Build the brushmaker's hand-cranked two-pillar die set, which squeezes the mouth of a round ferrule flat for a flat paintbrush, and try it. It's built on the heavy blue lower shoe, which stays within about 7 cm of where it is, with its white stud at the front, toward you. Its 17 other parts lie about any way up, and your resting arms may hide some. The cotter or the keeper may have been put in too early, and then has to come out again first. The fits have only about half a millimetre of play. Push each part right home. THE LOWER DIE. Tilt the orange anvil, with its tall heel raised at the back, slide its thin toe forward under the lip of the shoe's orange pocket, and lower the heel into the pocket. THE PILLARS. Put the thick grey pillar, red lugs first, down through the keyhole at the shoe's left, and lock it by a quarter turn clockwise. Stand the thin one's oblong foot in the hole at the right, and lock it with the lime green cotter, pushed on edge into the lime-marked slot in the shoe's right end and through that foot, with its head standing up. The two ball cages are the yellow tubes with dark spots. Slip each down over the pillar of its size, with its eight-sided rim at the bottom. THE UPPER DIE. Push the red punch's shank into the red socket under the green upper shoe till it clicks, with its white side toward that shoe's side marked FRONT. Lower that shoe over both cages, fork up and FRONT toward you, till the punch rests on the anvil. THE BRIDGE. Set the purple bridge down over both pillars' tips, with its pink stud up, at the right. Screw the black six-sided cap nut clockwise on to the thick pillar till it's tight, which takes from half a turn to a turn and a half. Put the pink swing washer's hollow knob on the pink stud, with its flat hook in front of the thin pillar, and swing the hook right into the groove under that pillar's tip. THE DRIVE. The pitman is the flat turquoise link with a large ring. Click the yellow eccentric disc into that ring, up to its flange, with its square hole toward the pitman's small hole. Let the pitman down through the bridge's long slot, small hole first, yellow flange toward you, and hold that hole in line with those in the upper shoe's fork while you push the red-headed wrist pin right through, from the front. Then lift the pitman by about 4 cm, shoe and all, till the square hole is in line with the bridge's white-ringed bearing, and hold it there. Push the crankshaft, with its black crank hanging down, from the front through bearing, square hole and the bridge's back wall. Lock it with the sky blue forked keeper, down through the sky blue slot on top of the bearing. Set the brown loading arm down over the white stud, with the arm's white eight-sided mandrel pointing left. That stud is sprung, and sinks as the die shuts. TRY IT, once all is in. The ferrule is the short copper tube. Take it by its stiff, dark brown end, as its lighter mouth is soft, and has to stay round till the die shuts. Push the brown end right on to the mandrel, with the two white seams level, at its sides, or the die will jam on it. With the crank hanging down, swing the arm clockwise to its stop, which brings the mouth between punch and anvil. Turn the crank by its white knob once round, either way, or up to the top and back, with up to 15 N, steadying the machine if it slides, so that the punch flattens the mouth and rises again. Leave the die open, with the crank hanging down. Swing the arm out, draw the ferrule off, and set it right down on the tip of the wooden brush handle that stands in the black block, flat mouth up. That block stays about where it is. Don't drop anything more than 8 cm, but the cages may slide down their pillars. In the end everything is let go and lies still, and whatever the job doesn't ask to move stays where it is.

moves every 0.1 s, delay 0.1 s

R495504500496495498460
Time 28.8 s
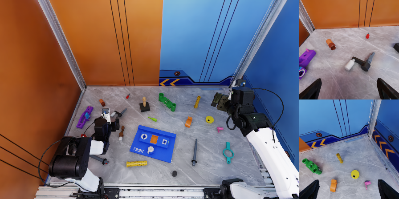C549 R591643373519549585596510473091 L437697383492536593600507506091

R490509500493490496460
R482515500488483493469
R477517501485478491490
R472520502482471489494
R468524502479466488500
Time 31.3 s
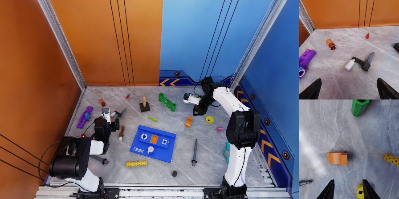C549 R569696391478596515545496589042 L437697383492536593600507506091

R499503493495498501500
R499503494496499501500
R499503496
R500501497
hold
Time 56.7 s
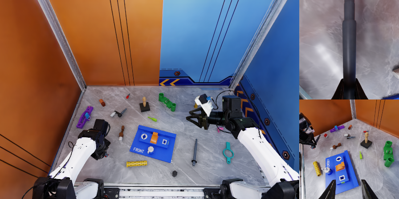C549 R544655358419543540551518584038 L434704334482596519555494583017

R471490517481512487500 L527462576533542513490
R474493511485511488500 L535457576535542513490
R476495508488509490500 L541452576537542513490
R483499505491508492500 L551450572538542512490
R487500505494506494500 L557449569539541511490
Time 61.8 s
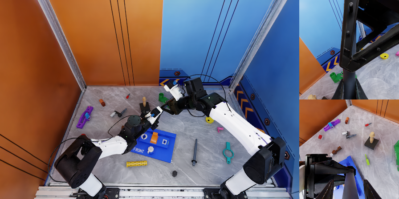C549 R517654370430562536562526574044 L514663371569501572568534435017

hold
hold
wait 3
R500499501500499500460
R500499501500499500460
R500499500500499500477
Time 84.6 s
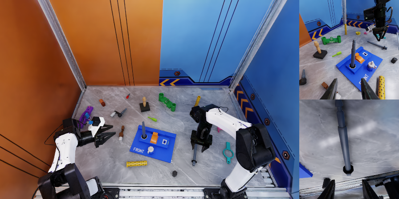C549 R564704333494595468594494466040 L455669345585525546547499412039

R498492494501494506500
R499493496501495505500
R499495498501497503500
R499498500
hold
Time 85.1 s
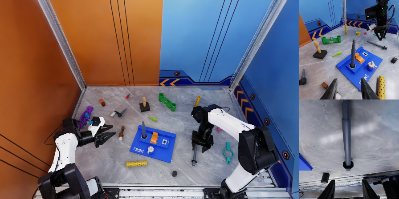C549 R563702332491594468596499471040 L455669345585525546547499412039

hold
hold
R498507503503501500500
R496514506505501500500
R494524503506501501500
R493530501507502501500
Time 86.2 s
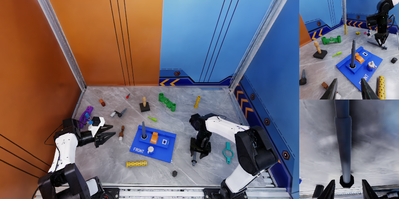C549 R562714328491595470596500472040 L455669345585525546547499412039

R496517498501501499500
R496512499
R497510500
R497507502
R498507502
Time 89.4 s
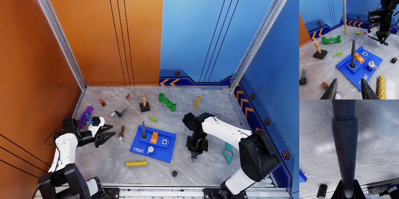C549 R558707329505598483596491473013 L455669345585525546547499412039

R475473547548502482490
R471471554552502486490
R467469557554501489490
R463468555555501491490
R460467553555501492490
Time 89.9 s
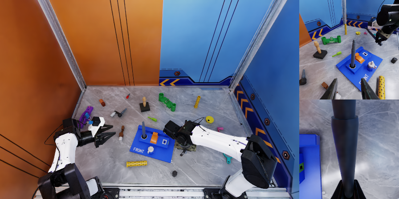C549 R548701340526590534595483473013 L455669345585525546547499412039

R457464545555501495490
R454460539555500497490
R454460529553500501490
R454462520550499503490
R459471511543499506490
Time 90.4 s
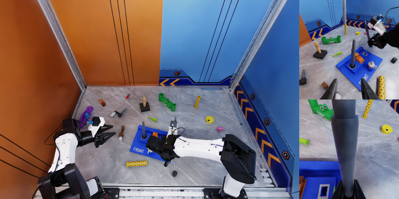C549 R533696351531556577595487472013 L455669345585525546547499412039

R462480504538499507490
R474495502527500507490
R485509501518500505490
R495511502511501503490
R498508502508501502490
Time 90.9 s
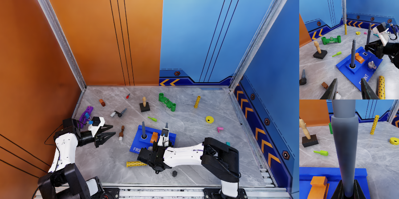C549 R523698351527531591596496473013 L455669345585525546547499412039

R496500502507501502490
R496495502507501503490
R496492501506501503490
R496491501506501502490
R497491501506501502490
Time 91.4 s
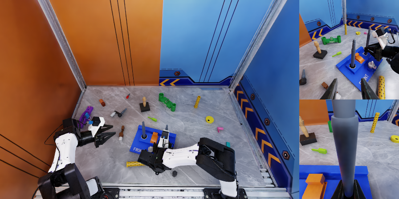C549 R523701352527530591596497473013 L455669345585525546547499412039

R496491501506500501490
R496492501505500501490
R496494501503500501490
R498496501
R498498501
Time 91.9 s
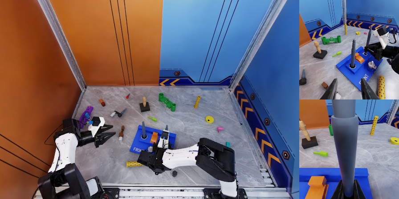C549 R522699352527526593596498472013 L455669345585525546547499412039

hold
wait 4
R499502500500500501490
R498503500
R498504500501499501490
R498505500
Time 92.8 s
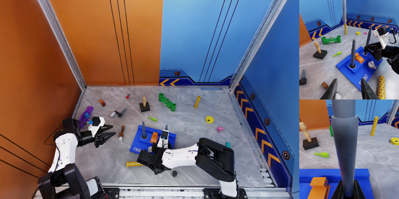C549 R522699352527526593596499472013 L455669345585525546547499412039

R500505500
R503506499
R504507498
R505507498499500497490
R505507498499500497490
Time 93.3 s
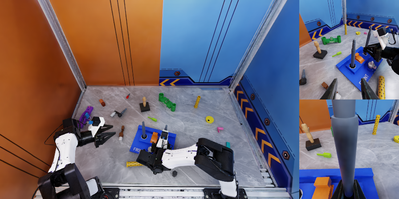C549 R520700352526526593596503473013 L455669345585525546547499412039

R505507498499500497490
R505506498499500497490
R505505498
R505504498
R505504498
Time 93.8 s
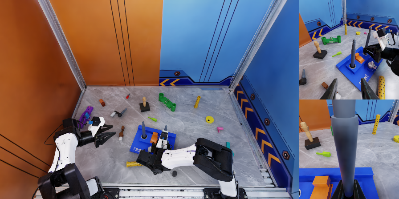C549 R520700352526526593596502473013 L455669345585525546547499412039

R505504498
R504503498
R503503499
R502501499
R502501500
hold
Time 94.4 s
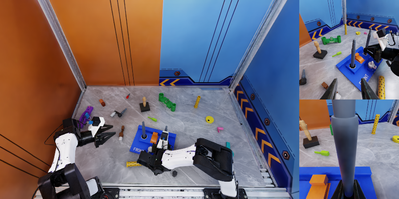C549 R521701352526526593596500473013 L455669345585525546547499412039

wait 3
R500501500
R499502499
R499503500
R499503500
R499503500
R499502500
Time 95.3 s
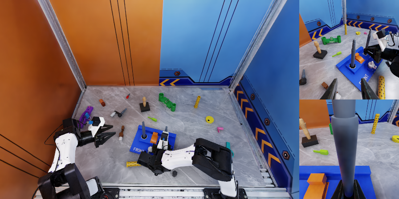C549 R522702352527526593596499473013 L455669345585525546547499412039

R499503500
R499503500
R499504500
R499504500
R499503500
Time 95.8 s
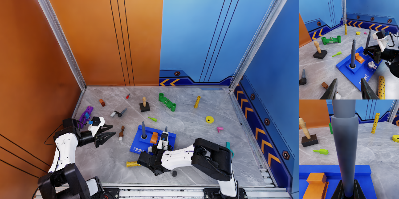C549 R522703352527526593596499473013 L455669345585525546547499412039

R500502500
hold
hold
hold
hold
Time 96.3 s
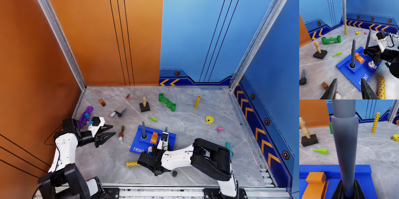C549 R522704352526526593596500473013 L455669345585525546547499412039

R499502500
R499504500
R499505500
R499506500
R499506500
R499506500
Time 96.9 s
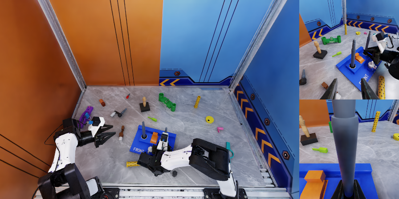C549 R522705352527526593596499473013 L455669345585525546547499412039

R499506500
R499506500
R500506500
R500507500
R500507500
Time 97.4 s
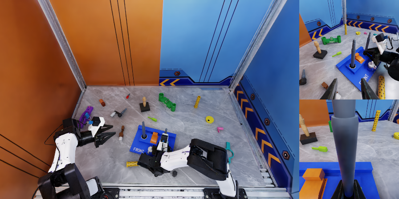C549 R522707352527525593596500473013 L455669345585525546547499412039

R500506500
R500506500
R500506500
R500506501
R500506501
R500506500
R499506500
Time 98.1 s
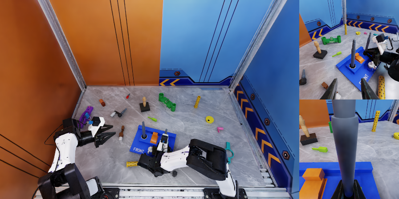C549 R522707352527524593596501473013 L455669345585525546547499412039

R499506500497499500490
R500506501497499500490
R500503501499500500524
R500499500500500500524
R501500499499500500519
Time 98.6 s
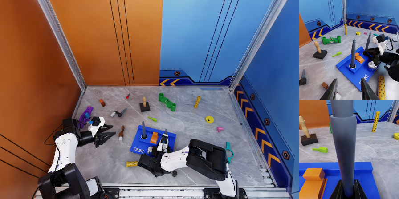C549 R522707352526523594596501473016 L455669345585525546547499412039

R504500499
R506499492499502499500
R507496485498502498500
R501491477499502498500
R495486471
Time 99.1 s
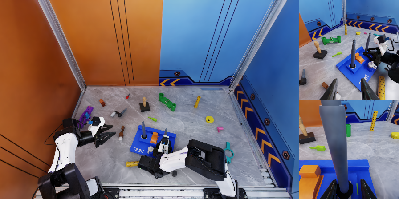C549 R523708349528523593596500472036 L455669345585525546547499412039

R491483475498500498500
R491480481497499497500
R492474487495499496500
R488469489494499497500
R485460487491499499500
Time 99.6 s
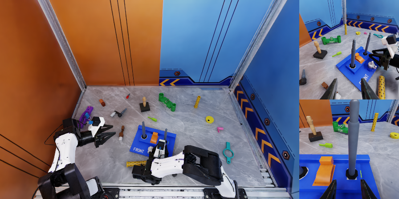C549 R517703342526524594597499474036 L455669345585525546547499412039

R484452486488499500500
R485443485482500504500
R487436485476500507500
R486431489469496513500
R486430491463491518500
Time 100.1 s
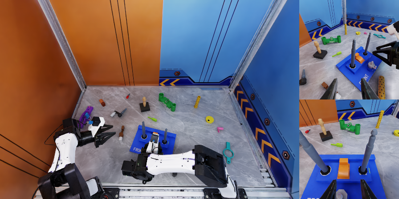C549 R506687338521542588597504475036 L455669345585525546547499412039

R482425499464482524500
R478421506467476529500
R475414509477466531500
R470406510487459533500
R474402512501453529500
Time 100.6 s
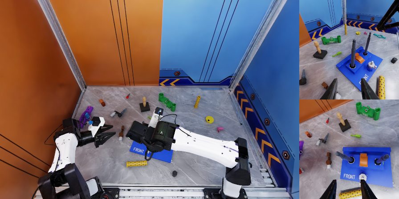C549 R499659342487573567594530486036 L455669345585525546547499412039

R477395515512449528500
R486405521524448520500
R492414525533448514500
R500445533539452504500
R505475539541456496500
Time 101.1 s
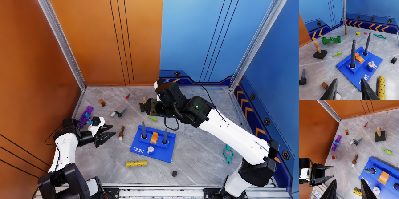C549 R497634356441558556580549535036 L455669345585525546547499412039

R509508541536463490500
R511522540532468489500
R509532538529472490500
R508540537527475492500
R508543534525478494500
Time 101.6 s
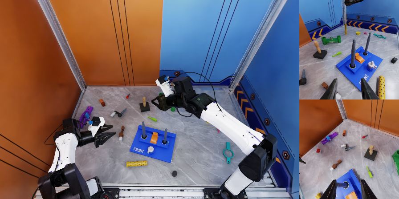C549 R506650375433556549569521570036 L455669345585525546547499412039

R507541532524480497500
R507541528523482499500
R506542525522484501500
R505543517519487502500
R504541512517489503500
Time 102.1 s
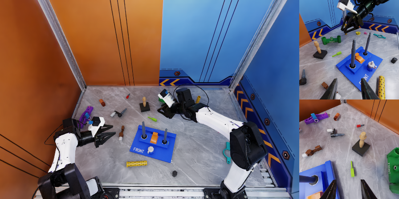C549 R514682386433558545558505581036 L455669345585525546547499412039

R502533506515491504500
R501527505513492505500
R499518502511493505500
R498513501510494505500
R498506498508495505500
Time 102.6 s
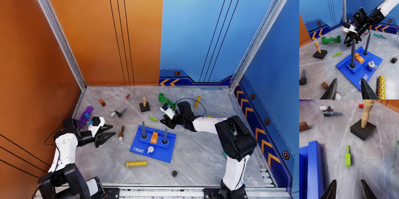C549 R519706385432559543554500584036 L455669345585525546547499412039

R498503498506496505500
R497494500506496505500
R495487503506496505500
R494483504506496505500
R495483505506496505500
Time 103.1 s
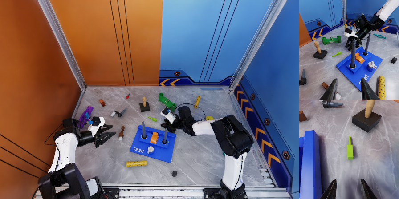C549 R520713383432559543553500584036 L455669345585525546547499412039

R495484504505496504500
R495484503505496504500
R496486503504497504500
R496487503504497503500
R497490503503499502500
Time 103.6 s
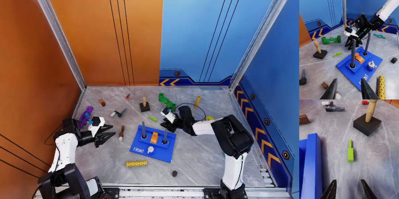C549 R519711383429556543551499586036 L455669345585525546547499412039

R498492502
R499493502
R499494502
R499494502
R499494502
R499495501
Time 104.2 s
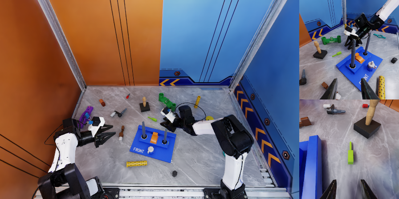C549 R518710383428555543551498586036 L455669345585525546547499412039

R500497500
R500500500
hold
R501502500
R501502500
R501502500
hold
R501502500
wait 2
R497504504
R493506508500501501500
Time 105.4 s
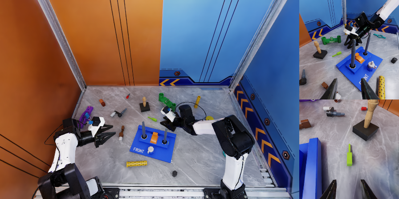C549 R518708384428554544551497586036 L455669345585525546547499412039

R485512513
R480522514498502501500
R477528511497501500500
R478527508497500500500
R482521508
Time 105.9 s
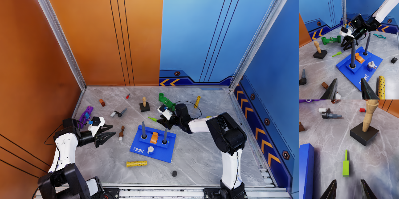C549 R514710389429553546552497585036 L455669345585525546547499412039

R484518508
R486517506
R486518504
R490516501
R494514500
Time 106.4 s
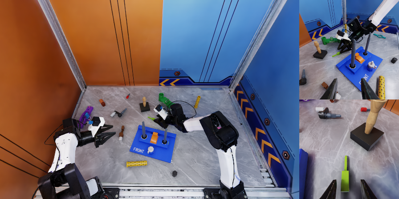C549 R508714392428553546552497585036 L455669345585525546547499412039

R496512498
R497511499
R497511498
R497512498
R497511498
R498507498
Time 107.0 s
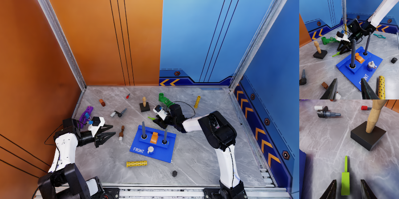C549 R507717392429553545552498585036 L455669345585525546547499412039

R499502500
R499498501
R500498501
hold
hold
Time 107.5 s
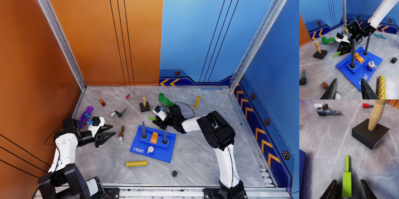C549 R507718392428553545552498585036 L455669345585525546547499412039

hold
R500500499500500500465
R500500499500500500465
R501500500500500500485
R500500499499500500489
R501500499499500500489
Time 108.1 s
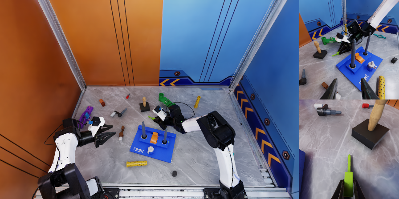C549 R507718392428553545552498585012 L455669345585525546547499412039

R500500500500500500489
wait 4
R501496498498499499490
R501492496496499499490
R500482493496498498490
R500471491496496499490
R507459481496491500490
R513449474497486503490
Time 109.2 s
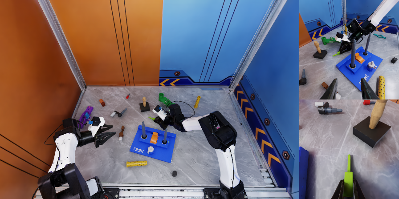C549 R507716390429557542551501586012 L455669345585525546547499412040

R527447458498481505490
R542454445497478507490
R552469434496478507490
R552478429497478508490
R552491430500480508490
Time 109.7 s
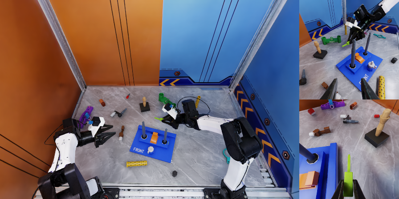C549 R520698376419553527536506593012 L455669345585525546547499412040

R552500432502483507490
R550514441505488504490
R547524447507491502490
R539529455508495500490
R534531462508497498490
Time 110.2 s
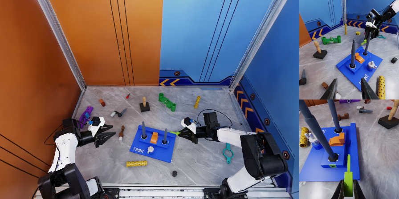C549 R542703355415550520526506596012 L455669345585525546547499412040

R519526469507499499490
R507520476507500499490
R491510486506500501490
R480502496504500502490
R477498501503499502490
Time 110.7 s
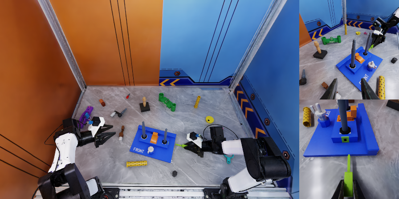C549 R548714344417551522527502596012 L455669345585525546547499412040

R481500499500499501490
R490503497
R496504495497501500490
R500504495497501500490
R501505494497500500490
